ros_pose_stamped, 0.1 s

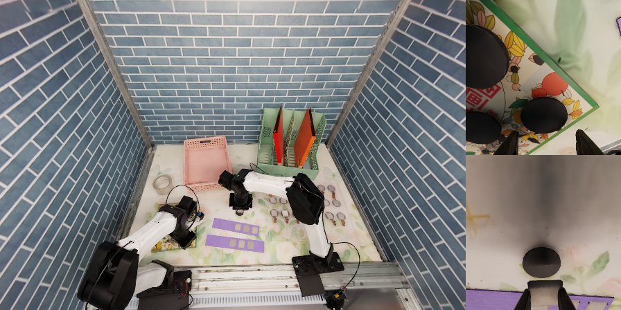R 258 -22 48, -2 -2 -100, -17 -99 2, 24. L 145 235 36, -3 1 -100, -71 -71 1, 49. Camera -139 68 891, 66 -8 -75, -11 -99 1
right_pose: {position: {x: 0.2579, y: -0.0217, z: 0.0480}, orientation: {x: 0.996, y: -0.085, z: -0.007, w: 0.011}}
right_gripper: {position: 0.0235}
left_pose: {position: {x: 0.1452, y: 0.2355, z: 0.0358}, orientation: {x: 0.924, y: -0.382, z: -0.016, w: 0.000}}
left_gripper: {position: 0.0489}

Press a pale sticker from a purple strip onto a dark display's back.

right_pose: {position: {x: 0.2614, y: -0.0192, z: 0.0369}, orientation: {x: 0.996, y: -0.086, z: -0.002, w: 0.005}}
right_gripper: {position: 0.0186}
left_pose: {position: {x: 0.1503, y: 0.2328, z: 0.0270}, orientation: {x: 0.924, y: -0.383, z: -0.006, w: 0.001}}
left_gripper: {position: 0.0502}
